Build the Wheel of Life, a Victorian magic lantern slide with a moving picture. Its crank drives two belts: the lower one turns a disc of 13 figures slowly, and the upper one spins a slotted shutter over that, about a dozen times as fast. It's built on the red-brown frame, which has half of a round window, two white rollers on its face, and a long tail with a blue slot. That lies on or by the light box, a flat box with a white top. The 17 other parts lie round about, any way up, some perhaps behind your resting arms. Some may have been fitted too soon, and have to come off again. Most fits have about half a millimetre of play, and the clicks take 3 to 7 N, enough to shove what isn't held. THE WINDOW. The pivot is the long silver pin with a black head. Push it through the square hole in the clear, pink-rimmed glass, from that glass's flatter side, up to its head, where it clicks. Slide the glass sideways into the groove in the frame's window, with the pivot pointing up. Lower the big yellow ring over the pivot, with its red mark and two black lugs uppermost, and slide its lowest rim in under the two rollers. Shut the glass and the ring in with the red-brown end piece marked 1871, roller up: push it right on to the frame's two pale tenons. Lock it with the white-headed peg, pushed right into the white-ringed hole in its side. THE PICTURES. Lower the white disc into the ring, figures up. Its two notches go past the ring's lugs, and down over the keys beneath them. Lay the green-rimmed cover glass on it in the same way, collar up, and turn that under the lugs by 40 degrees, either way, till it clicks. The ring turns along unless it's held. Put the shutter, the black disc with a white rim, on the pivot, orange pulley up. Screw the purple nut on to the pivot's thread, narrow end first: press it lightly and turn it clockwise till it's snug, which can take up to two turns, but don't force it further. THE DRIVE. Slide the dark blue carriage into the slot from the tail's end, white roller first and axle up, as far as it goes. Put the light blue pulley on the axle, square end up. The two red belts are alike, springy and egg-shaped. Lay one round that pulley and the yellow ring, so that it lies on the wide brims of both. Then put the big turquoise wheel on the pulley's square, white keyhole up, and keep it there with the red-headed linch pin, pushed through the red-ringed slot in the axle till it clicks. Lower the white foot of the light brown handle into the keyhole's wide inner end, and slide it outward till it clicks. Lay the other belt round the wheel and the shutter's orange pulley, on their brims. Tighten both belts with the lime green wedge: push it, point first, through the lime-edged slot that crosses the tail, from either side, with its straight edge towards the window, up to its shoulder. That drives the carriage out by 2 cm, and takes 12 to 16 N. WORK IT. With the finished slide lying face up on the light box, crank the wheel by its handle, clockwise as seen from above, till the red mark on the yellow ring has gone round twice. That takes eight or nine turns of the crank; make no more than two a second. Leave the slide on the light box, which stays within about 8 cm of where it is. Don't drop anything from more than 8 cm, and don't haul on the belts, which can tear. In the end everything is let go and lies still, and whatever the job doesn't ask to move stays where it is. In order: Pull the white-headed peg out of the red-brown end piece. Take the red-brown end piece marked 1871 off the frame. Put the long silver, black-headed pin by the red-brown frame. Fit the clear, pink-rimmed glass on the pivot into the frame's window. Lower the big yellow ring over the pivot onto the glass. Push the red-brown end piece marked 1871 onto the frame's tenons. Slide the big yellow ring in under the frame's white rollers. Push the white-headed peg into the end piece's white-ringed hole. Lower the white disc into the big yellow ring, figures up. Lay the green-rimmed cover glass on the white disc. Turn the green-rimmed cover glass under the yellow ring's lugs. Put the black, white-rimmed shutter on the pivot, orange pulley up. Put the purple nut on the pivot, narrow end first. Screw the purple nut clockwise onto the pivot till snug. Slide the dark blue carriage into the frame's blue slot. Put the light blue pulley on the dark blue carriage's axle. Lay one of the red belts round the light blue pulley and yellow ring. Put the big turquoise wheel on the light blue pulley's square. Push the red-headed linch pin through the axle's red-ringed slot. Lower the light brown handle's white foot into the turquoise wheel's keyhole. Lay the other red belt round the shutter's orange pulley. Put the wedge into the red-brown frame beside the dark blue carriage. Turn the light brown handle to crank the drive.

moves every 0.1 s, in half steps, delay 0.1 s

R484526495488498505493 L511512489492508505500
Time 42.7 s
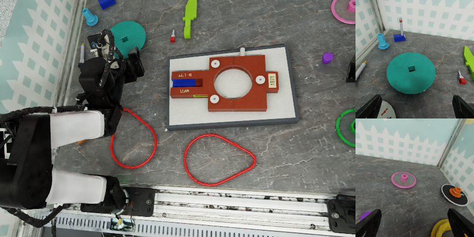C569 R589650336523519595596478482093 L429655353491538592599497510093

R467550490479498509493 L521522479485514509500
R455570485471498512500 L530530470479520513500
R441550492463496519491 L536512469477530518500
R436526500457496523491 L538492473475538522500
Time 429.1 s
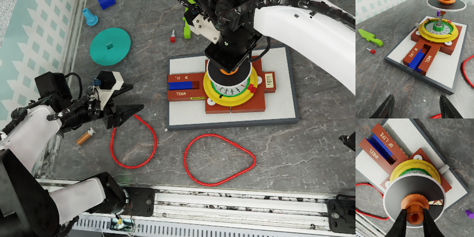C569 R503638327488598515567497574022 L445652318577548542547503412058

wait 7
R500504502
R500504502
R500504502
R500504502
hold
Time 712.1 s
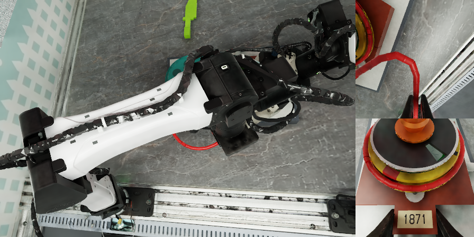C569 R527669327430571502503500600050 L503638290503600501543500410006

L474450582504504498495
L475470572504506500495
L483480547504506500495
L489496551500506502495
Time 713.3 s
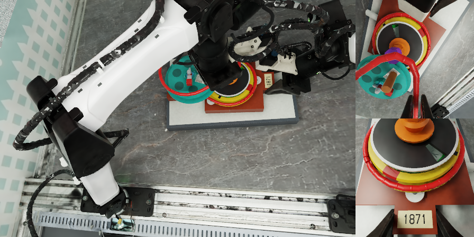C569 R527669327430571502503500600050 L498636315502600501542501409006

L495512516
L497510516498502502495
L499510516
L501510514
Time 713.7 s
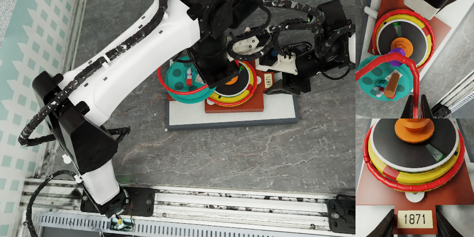C569 R527669327430571502503500600050 L497638317500600500542500409006

L503504512
L503500510
L503500508
L503500508
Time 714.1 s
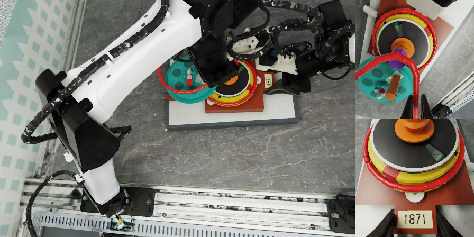C569 R527669327430571502503500600050 L497639318500600500542500409006

L505500508
L503500508
L502500506
L502498502
hold
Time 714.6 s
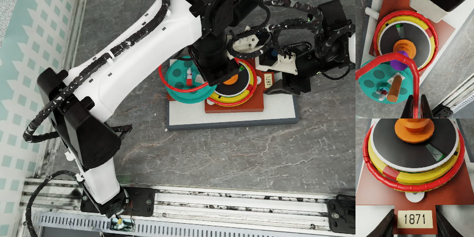C569 R527669327430571502503500600050 L497639319500600500542500409006

hold
hold
hold
hold
R500500500500500500522
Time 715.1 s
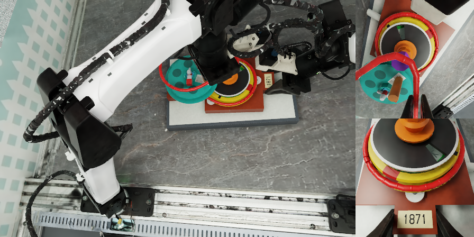C569 R527669327430571502503500600050 L497638319501600500542500409006

R500500500500500500522
R500500500500500500520
hold
hold
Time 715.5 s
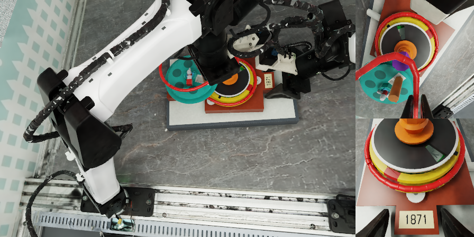C569 R527668326429571502504502600071 L497638319501600500542500409006

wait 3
R526498500504496500500 L504506502
R552494498504496500500 L510512505504500498495
R574488499 L508528503
R578482499 L504540502502500498495
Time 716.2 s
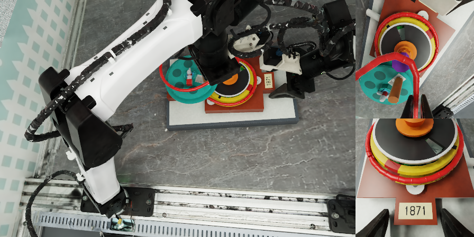C569 R533669327430571502504501600071 L498639319501600501542500409006

R552480496 L500538498
R522480493504494502500 L500534498502500500495
R503484492504494502500 L500532500
R498486494 L498530498
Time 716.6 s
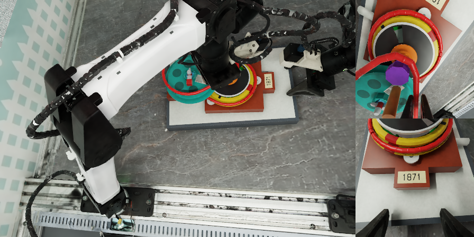C569 R540668327430571502504501600071 L498646319499600499541499409006

R498486496 L500524498
R498486496 L502514502
R498486496 L502514500
R498488496 L500514498
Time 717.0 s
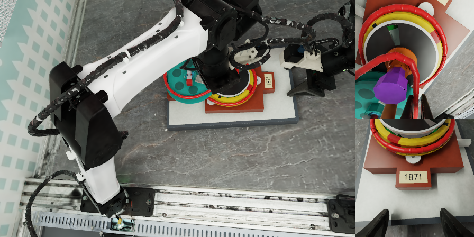C569 R540667327430571503503500600071 L498651319499600499541499409006

R498492498 L500514498502500498495
L498512498
L498512498
L498518496
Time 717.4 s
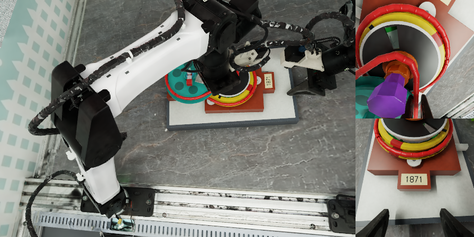C569 R540666326429571503503499600071 L498653319499600499541499409006

L498512496
L498506496
L498502496
L496502496
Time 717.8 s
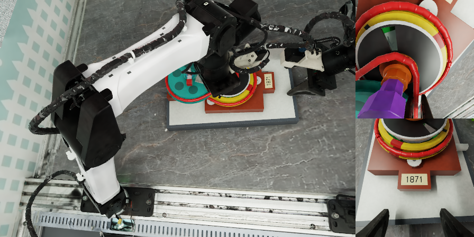C569 R540666326429571503503499600071 L498654319499600499541500409006

L496500496
L496500494
L498498496
L498496496
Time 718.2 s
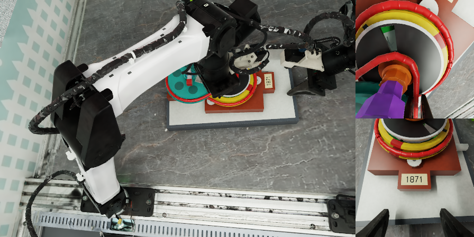C569 R540666326429571503503499600071 L497655319499600500541500409006

L498496496
L498496498
L500496498
hold
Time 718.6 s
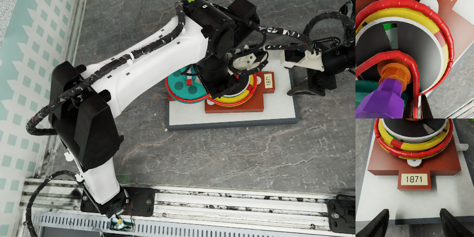C569 R540666326429571503503499600071 L497655319499600500541500409006

hold
hold
hold
hold
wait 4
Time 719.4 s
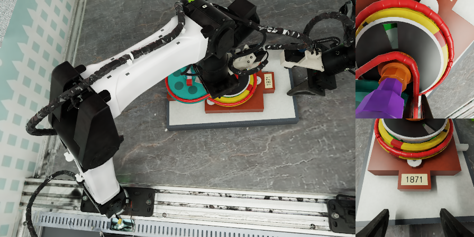C569 R540666326429571503503499600071 L497655319499600500541500409006

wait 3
L500500500500500500514
L500500500500500500508
L500500500500500500505
hold
hold
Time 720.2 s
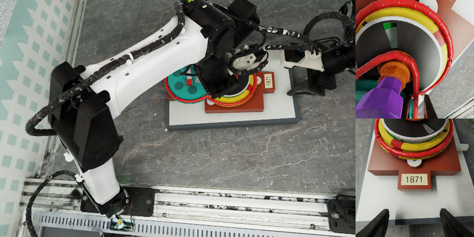C569 R540666326429571503503499600071 L497655318499600500541500409013

hold
hold
L498472500
L496442498
L500414500
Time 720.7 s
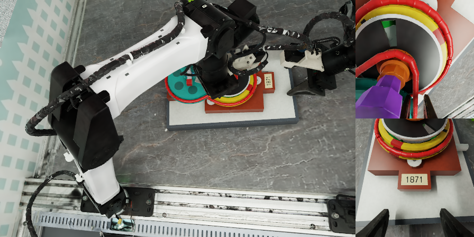C569 R540666326429571503503499600071 L497653318499600499541500409013

L502400504
L498432498
L491468493
L487502489495500508500
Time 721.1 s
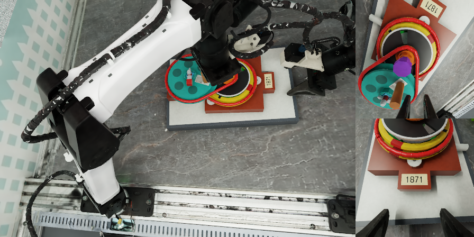C569 R540666326429571503503499600071 L498639319502600502542501409013

L492508495494500506500
L498506500
L500506502
L502506504
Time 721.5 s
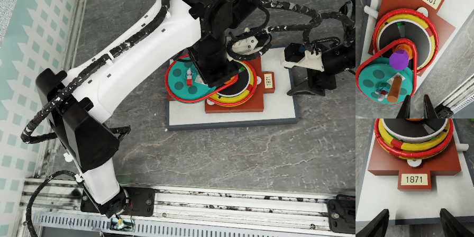C569 R540666326429571503503499600071 L497639318500600500542500409013

L504506506
L504508506
L502510504
L500510502
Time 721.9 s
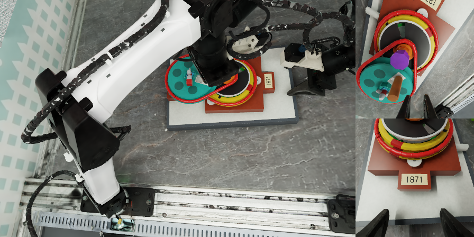C569 R540666326429571503503499600071 L497639318500600500542500409013

L500508502
L500504502
hold
hold
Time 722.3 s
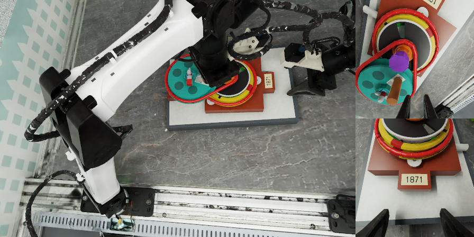C569 R540666326429571503503499600071 L497640318499600499542500409013

hold
R512486497503516508500 L495482514506488498500
R526470492505530516500 L488464529510478497500
R538460475505542522500 L486458553517466491505
R548446475510548525500 L479462576523458488505
R548444475512548527500 L472478582525454486506
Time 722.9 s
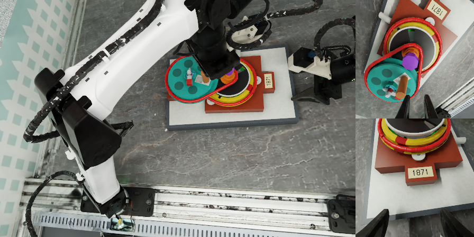C569 R545664321426566514519500598071 L496636324503600505552503415017

R544450473510546525500 L474480588531454484500
R544454471510544525500 L478486590533454482505
R544456471510544525500 L476488588535454480500
R546456471510544525500 L476488588537454479505
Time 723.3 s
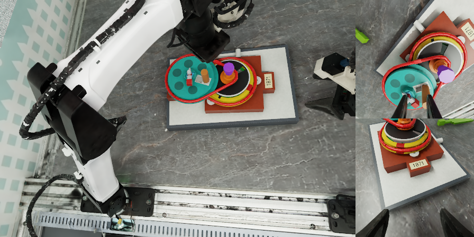C569 R552659314426557535542499591071 L492638336505599515570507429023

R546456473510542525500 L474488590539454477500
R529464484509528519500 L476490592541454477505
R514476495505516514500 L474494594540454475500
R502488502503506510500 L472500592541456477506
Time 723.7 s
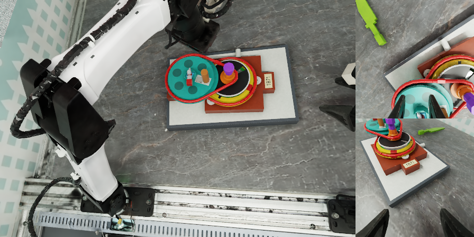C569 R558653311429549550557499582071 L487643348507596528584509447029

R500494502500504506500 L470504590539458477500
L470510584537460479500
L469514580537462481500
L478504566533470484500
